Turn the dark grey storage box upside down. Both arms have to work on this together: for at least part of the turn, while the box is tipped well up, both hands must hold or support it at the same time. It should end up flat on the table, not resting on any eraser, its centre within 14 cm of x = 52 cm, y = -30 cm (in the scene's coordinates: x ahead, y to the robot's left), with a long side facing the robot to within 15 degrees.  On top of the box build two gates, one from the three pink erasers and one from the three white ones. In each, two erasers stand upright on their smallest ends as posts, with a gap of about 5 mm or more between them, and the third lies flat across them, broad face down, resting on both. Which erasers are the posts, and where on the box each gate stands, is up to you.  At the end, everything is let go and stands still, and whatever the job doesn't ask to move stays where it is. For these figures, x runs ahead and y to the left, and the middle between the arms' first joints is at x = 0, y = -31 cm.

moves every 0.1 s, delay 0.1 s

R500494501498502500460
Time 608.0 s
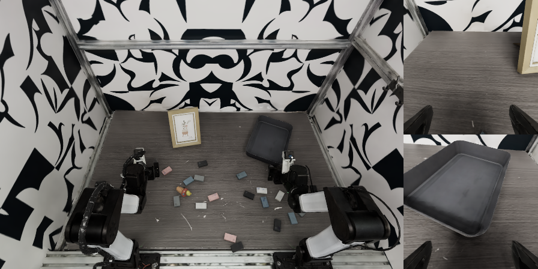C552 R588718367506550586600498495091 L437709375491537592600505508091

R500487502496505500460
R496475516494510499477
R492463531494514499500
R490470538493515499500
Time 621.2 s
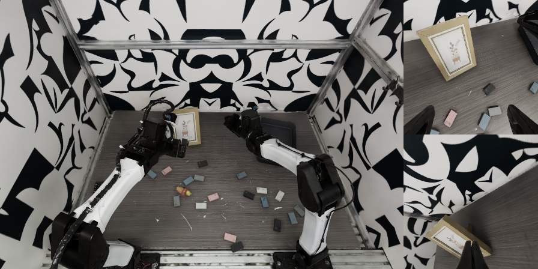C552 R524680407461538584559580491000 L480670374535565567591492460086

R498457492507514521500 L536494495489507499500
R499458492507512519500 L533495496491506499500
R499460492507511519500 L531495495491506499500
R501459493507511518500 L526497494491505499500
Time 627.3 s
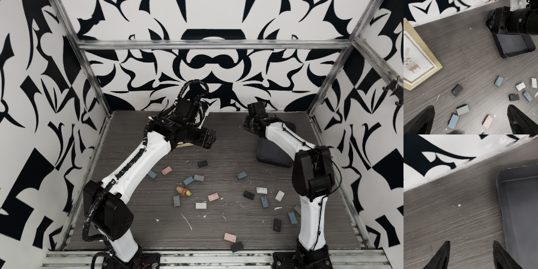C552 R559703413510577562593515466048 L503664374545575548584483449086

R525519500493498483500
R524517502494498485500
R524517501494499486500
R521514500495500489500
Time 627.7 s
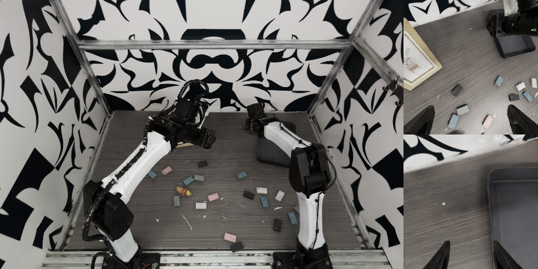C552 R563708413517579559595502469048 L503664374545575548584483449086

R517512500495501490500
R515510501496501491500
R514510501496501491500
R515512500495501491500
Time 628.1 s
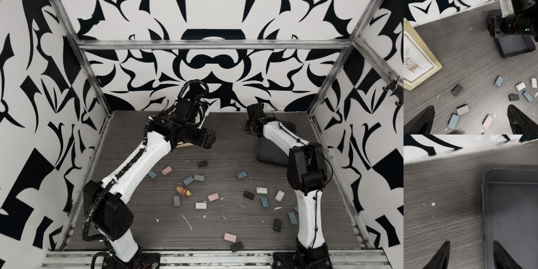C552 R565710415522579557596495471048 L503664374545575548584483449086

R515513500495501491500
R514512499496501492500
R513510498497501493500
R512507497497502495500
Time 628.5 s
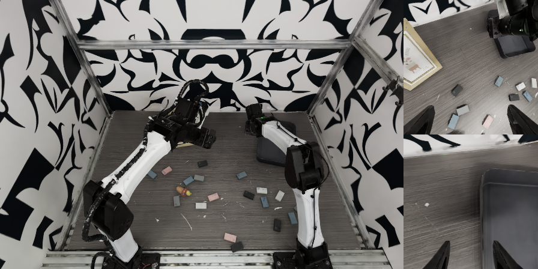C552 R566712415525580555596490472048 L503664374545575548584483449086

R511505497498502496500
R511505497498502497500
R510505497498502497500
R510505497498502497500
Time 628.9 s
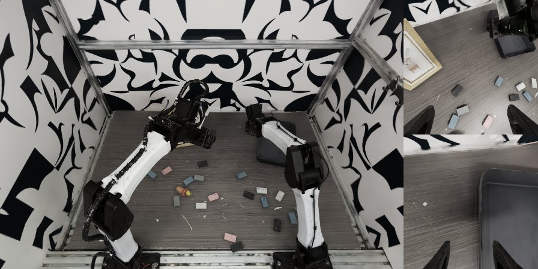C552 R567712415526579555595488473048 L503664374545575549584483449086

R509506497498502497500
R507505498498502498500
R504505498
R501503498
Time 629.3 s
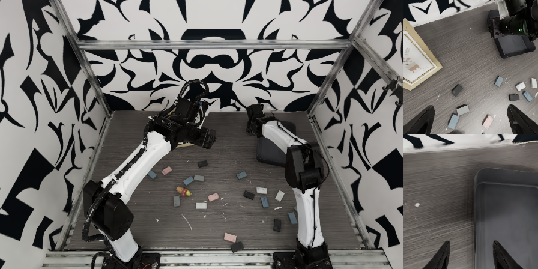C552 R569713415529580553595485471048 L503664374545575549584483449086

hold
R499498501
R499498501
R499498501
R499498501
R499498501
R499498501
R499498501
R499498501
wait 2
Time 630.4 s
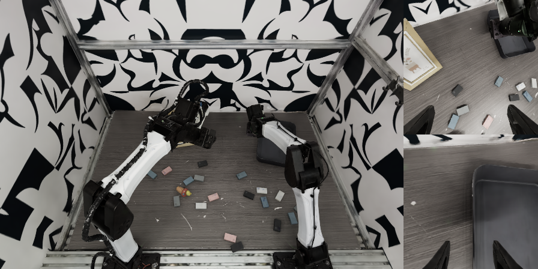C552 R569713414529580553594485471048 L503664374545575549584483449086

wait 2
R503507508
R506514515
R510522520
R512529519499501500500
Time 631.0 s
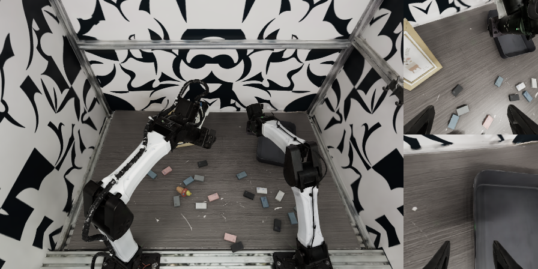C552 R570715418530579553594485470048 L503664374545575549584483449086

R510529518
R507525518
R503515513
R502508507502498501500
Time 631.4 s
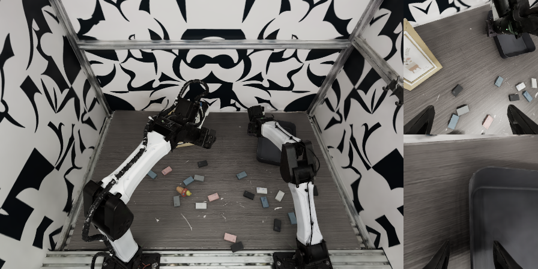C552 R574724422531580551593484468048 L503664374545575549584483449086

R500502504502498501460
R499502503502498501460
R499503501500498501473
R499504500500498501493
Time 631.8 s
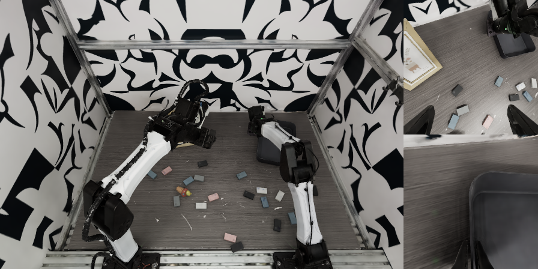C552 R574724423531579553594484468002 L503664374545575549584483449086

R499504499
R499504499
R499504499
R498490495
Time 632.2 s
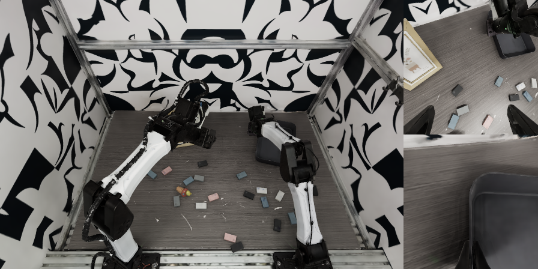C552 R574724423531579553594485468002 L503664374545575549584483449086

R495476492500498503499
R487465490502499507499
R478454489504500511499
R473445490506501513499
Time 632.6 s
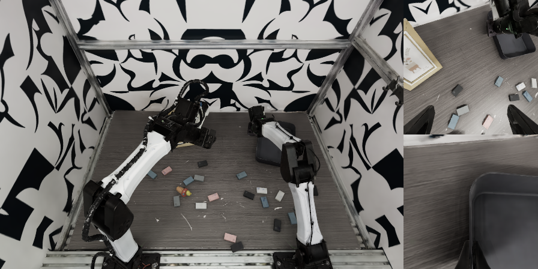C552 R573722422527581552594488469002 L503664374545575549584483449086

R469438493509502516499
R464436493510503517499
R466440494510503517499
R465442493510503518499
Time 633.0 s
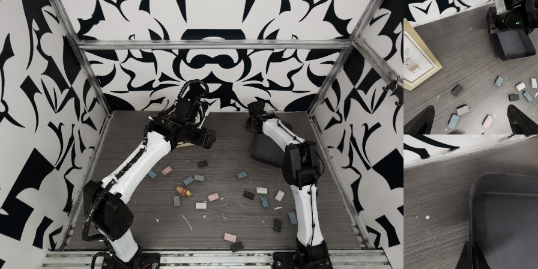C552 R564712420517581556594503466002 L503664374545575549584483449086

R464441494511503519499
R467444494510503518499
R466441493511504519499
R466440492512504521499
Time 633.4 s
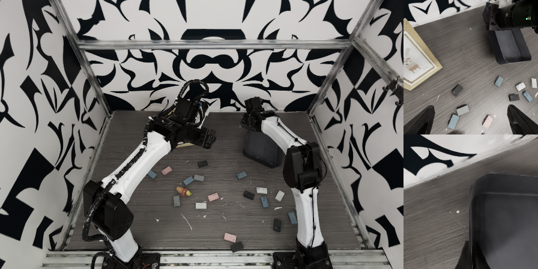C552 R556704420508580560592518464002 L503664374545575549584483449086

R472446493511503518499
R470443493512503520499
R468440495514504522499
R473447496513503518499
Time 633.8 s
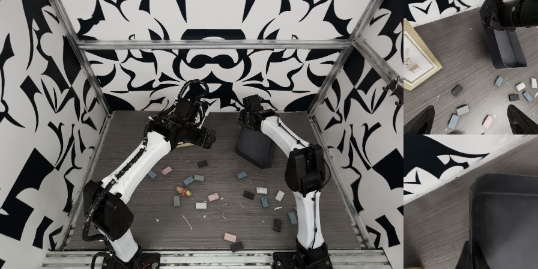C552 R548696417498577564586534462002 L503664374545575549584483449086

R470444494514503520499
R468440494515503523499
R466438491517504526499
R463435490518504528499
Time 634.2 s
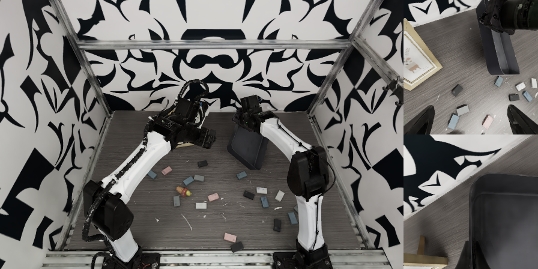C552 R540690415489572568578549461002 L503664374545575549584483449086

R463434489519504529499
R464434490520505530499
R466436489520505531499
R467437488520505532499
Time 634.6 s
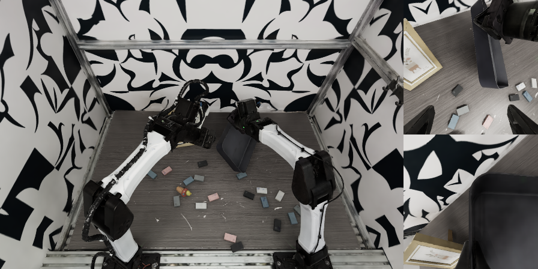C552 R530683410478561576561570463002 L503664374545575549584483449086

R469438487520505532499
R472437488520505530499
R479439492519504525499
R486446494517504521499
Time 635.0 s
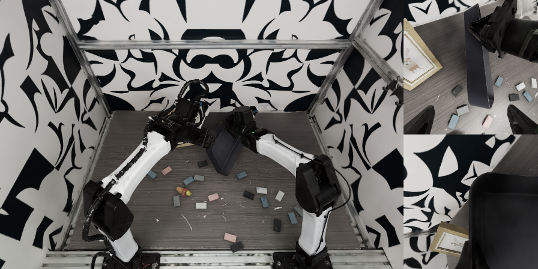C552 R521679406469549582544584466002 L503664374545575549584483449086

R492454495516504517499
R495460494514503514499
R494462494513502513499
R493460494513502512499
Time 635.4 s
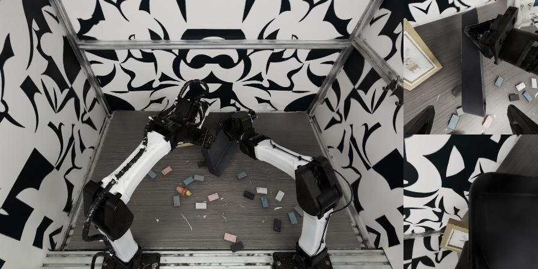C552 R520680405468544584537588469002 L503664374545575549584483449086

R494458494513502512499
R494458494513502511499
R494458494513501511499
R495457495512501510499
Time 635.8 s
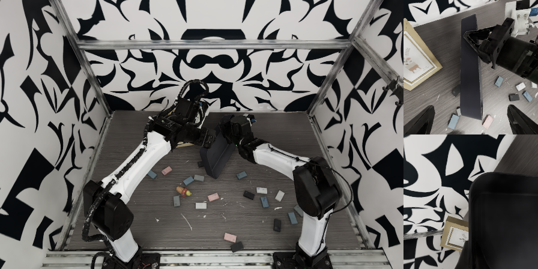C552 R519682403467541585533590470002 L503664374545575549584483449086

R496456497512501509499
R497454498512501509499
R497454498511501508499
R497456497510501508499
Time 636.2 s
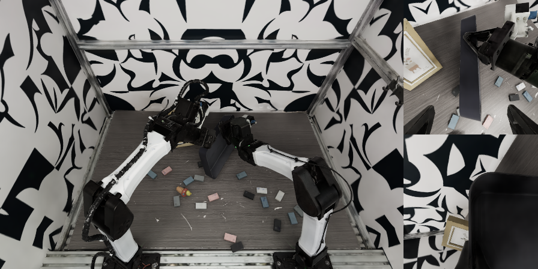C552 R518682403467539586531591471002 L503664374545575549584483449086

R497457497510501507499
R497460498510500507499
R498472499507500505499
R500489501503500502499
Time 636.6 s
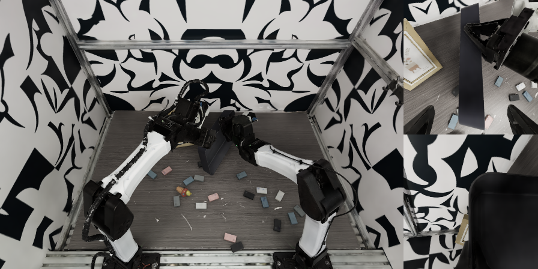C552 R517672402466530589526594478002 L503664374545575549584483449086

R500503501
R500508501
R500508501
R500508501
R500507500
R500507501
R500507501
R500507500
R500507501
R500506501
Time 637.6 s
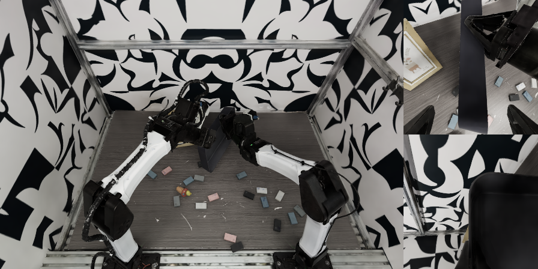C552 R518669402465528590525595480002 L503664374545575549584483449086

R499505501
R499505501
R499504501
R499502501
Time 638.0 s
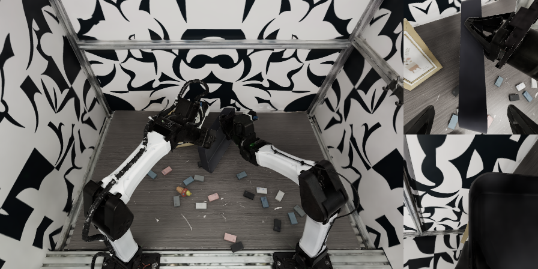C552 R517670402465529589525595479002 L503664374545575549584483449086

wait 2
R500498500
R500498500
R500500500 L505507506
R499502500 L511514511499500499500
R500502500 L515522516499500499484
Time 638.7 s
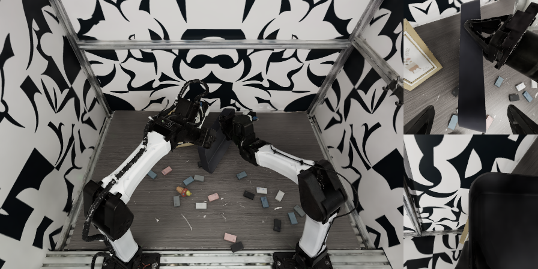C552 R517671402466529589525594479002 L503664374545575549584483449086

R500502500 L517527518499500499484
L517526517499500499491
L516524516
L510521508
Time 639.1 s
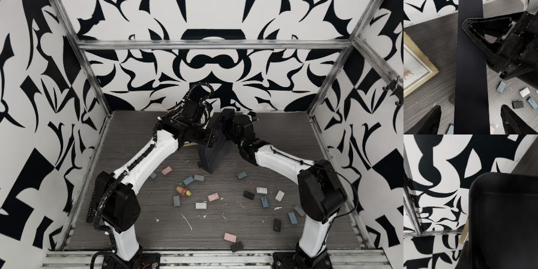C552 R517672402466529589525594479002 L508673380545575548584482449070

L503518500
L500512497500500500460
L500505497501500500460
L501495499502500499460
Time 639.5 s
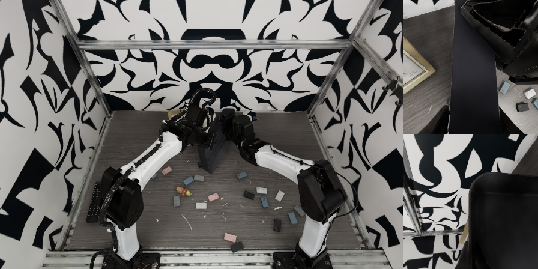C552 R517672402465529589525595479002 L509679380545577546584482449046

L500494500502500499460
L500494500502500499460
L500494499502500498460
R499493501502500504499 L498494500504499502490
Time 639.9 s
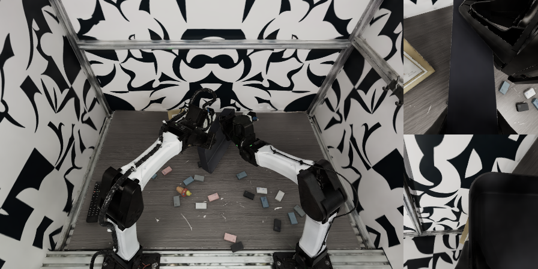C552 R517672402465529589525595480002 L509679380545577546584482449041

R498485502504500508499 L496494501506499506490
R498478501507500514499 L494494502510499513490
R500473500510500519499 L492496503512500518490
R502474498511500523499 L489498505513500522490
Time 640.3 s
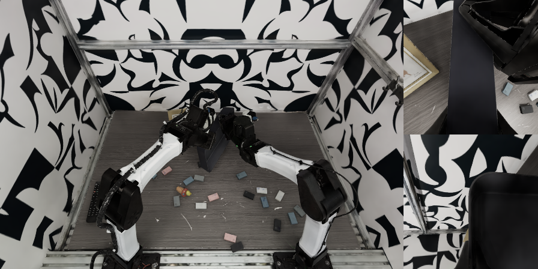C552 R517670402463522590519597485002 L508677380539576552586491449041

R503473497513500525499 L486498507513501524490
R501480498511500522499 L489498505511501520490
R500486499509499518499 L491499504508500517490
R500491500507499514499 L494500503506500513490
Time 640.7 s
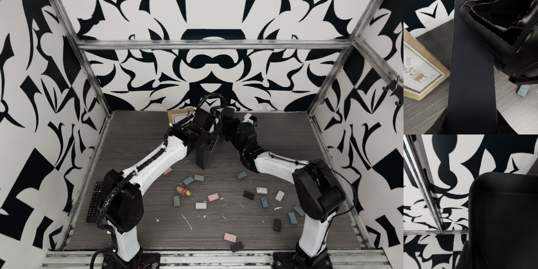C552 R518669402462508592504600493002 L508677380528576559585509449041

R501495500505499511499 L496500502504500510490
R501499500503499509499 L498501501502500508490
R501502500502499507499 L500502501501500506490
R501506501501499506499 L502502500500500505490
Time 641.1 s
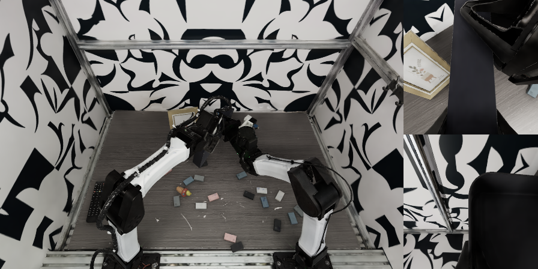C552 R518668401461500592496600498002 L507677380522575563584518450041

R502509501501500505499 L503502500500501504490
R502510501500500504499 L504502500500501503490
R502508501 L504501500
R502506502 L504500500
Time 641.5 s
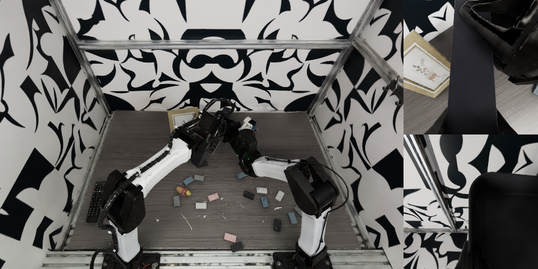C552 R518669401461497592492600500002 L507678380518575564584523450041

R502506502 L504500501
R502506502 L504500501
R502506502 L504500501
R502506502 L504500501
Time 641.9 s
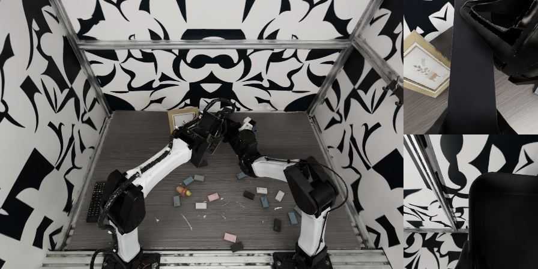C552 R518669401461497592491600500002 L507678380518575564584523450041

R502505502 L504499500
R501504501 L504498500
R501503500 L503498499
R500503500 L503498499
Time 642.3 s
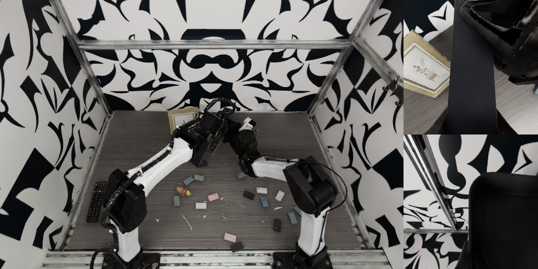C552 R518670401461497592491600499002 L507678380517575564583523450041

R500503500 L503498499
R500502500 L503497499
R500502500 L503498499
R500503500 L503498499
R500502500 L503498499
R500503500 L503498499
R500502500 L503498499
R500502500500500500540 L501499500
R500501500500500500540 L500500500500500500490
R501501497500500500528 L497500502
R502500493 L492500504503497504490
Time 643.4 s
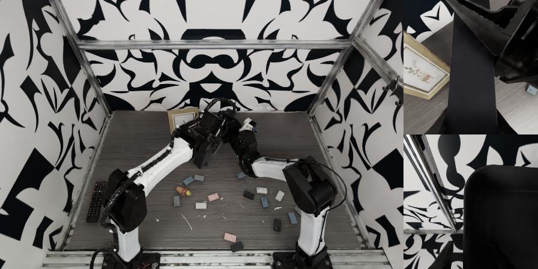C552 R519671401462497592491600499042 L510678379522576561583518447041

R506497482 L491500505503497505490
R510490473 L490501505503496505490
R515483463502499501500 L492498510506498507490
R518478458502499501500 L494493518511498508490
